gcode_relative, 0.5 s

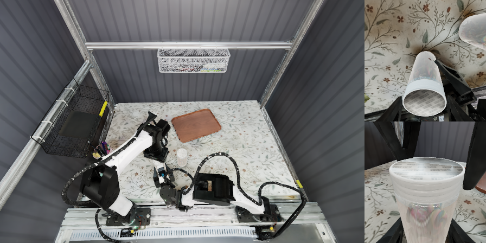R 225 168 49, 94 34 -6, 34 -94 3, 55. L 235 172 129, 0 0 -100, -34 -94 0, 55. Camera -123 55 876, 63 -1 -78, -2 -100 0

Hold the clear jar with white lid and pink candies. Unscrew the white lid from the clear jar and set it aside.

T1 G91 G1 X-0.1 Y-0.2 Z-1.2 A0.2 B0.0 C0.0 S39.9
T2 G91 G1 X0.9 Y3.0 Z-0.1 A-0.4 B0.2 C25.6 S43.6
